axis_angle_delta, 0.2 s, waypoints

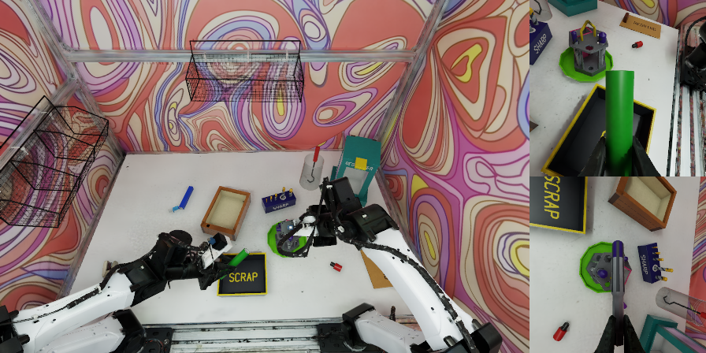R 237 -173 217, 41 38 -83, 88 5 46, 9. L 166 40 134, 23 -82 -52, -92 -36 15, 20. Camera -124 -49 874, 64 -2 -77, -3 -100 0

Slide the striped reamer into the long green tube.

right position: -0.2 2.6 1.8; rotation: -0.40 -0.25 0.88 13.7; gripper: 0.0
left position: 0.0 0.0 0.0; rotation: -0.65 -0.45 -0.61 0.1; gripper: 0.0
